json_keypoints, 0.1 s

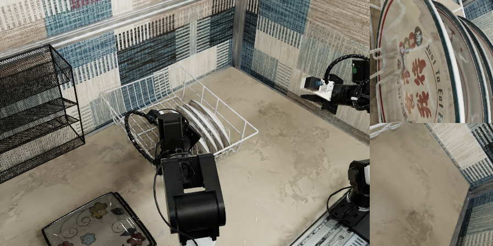R 267 -344 231, 91 9 -41, 37 -64 68, 22. L 426 -18 157, 55 -75 -38, -26 -58 77, 29. Camera -191 520 910, 57 -49 -66, -65 -76 1
{"right": {"points": [158.1, -354.8, 280.5, 259.5, -331.1, 217.3, 274.8, -357.6, 245.6]}, "left": {"points": [360.3, 71.5, 202.0, 419.4, -32.5, 175.7, 432.1, -4.3, 138.1]}}

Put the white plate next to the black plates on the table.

{"right": {"points": [158.1, -354.8, 280.1, 258.9, -330.4, 216.1, 274.7, -357.5, 244.9]}, "left": {"points": [369.4, 69.6, 198.1, 430.5, -33.6, 173.8, 442.9, -6.2, 136.2]}}
